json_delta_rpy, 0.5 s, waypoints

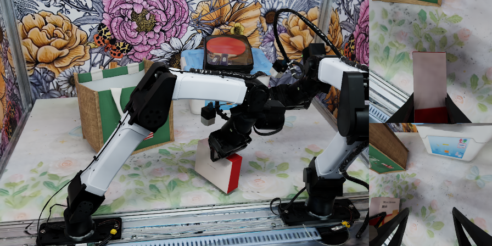R 277 -252 172, 56 44 -70, 42 -88 -22, 81. L 153 -66 97, 37 26 -89, 53 -85 -2, 41. Camera -721 130 717, 86 -10 -50, -11 -99 0

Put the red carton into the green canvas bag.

{"left": {"position": {"x": 88.9, "y": 68.1, "z": 189.6}, "rotation": {"roll": 2.3, "pitch": -5.5, "yaw": -35.1}, "grip": 0.41}}
